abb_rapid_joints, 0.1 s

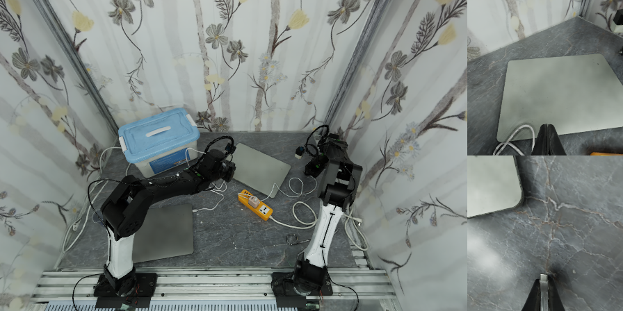R joints -21 135 110 -58 -16 -66, 469 -429 17, 18 23 -96, 72 -69 -3, 6. L joints -41 115 77 6 -3 -3, 436 -66 125, 67 -52 -53, -62 -79 0, 0. Camera -127 -68 887, 63 0 -78, 0 -100 0
T_ROB_R: MoveAbsJ [-21.1,135.4,110.0,-57.8,-15.8,-65.9], vmax, fine, tool0;
T_ROB_R: g_MoveTo 6.5;
T_ROB_L: MoveAbsJ [-40.8,115.3,77.2,6.4,-3.4,-2.8], vmax, fine, tool0;
T_ROB_L: g_MoveTo 0.0;

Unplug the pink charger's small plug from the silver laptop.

T_ROB_R: MoveAbsJ [-21.1,135.7,110.9,-58.5,-15.8,-66.2], vmax, fine, tool0;
T_ROB_R: g_MoveTo 0.0;
T_ROB_L: MoveAbsJ [-43.1,110.8,69.9,14.0,-5.6,-3.7], vmax, fine, tool0;
